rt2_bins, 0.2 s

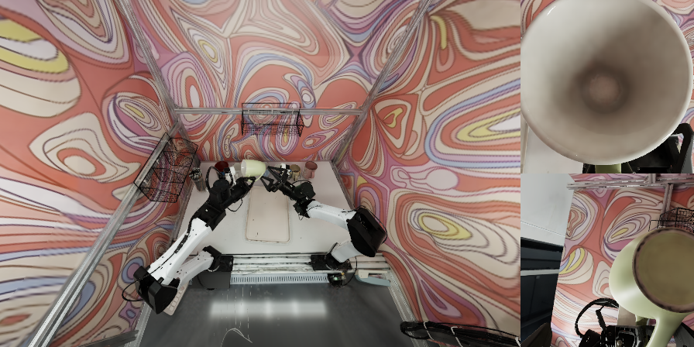R 307 37 384, 42 82 39, 17 35 -92, 92. L 289 98 362, 74 -66 -13, -13 -34 93, 13. Camera -121 71 903, 63 -1 -77, -1 -100 1

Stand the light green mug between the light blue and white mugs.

0 123 118 123 129 128 129 0 145 129 118 149 135 128 253
